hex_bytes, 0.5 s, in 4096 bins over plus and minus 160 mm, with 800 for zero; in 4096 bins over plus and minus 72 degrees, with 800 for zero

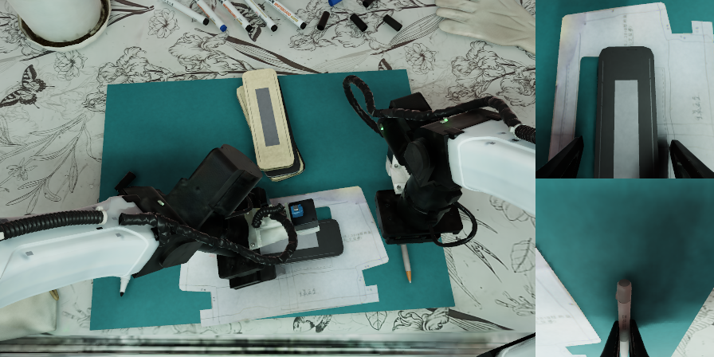R 200 696 203, 1 99 -12, 100 -1 7, 8. L 10 687 190, 58 81 9, 14 1 -99, 77. Camera 712, 0 92 39, 100 0 0

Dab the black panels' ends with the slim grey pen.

86A78664284A8EB80AFFF8447F14D78318A886E26C
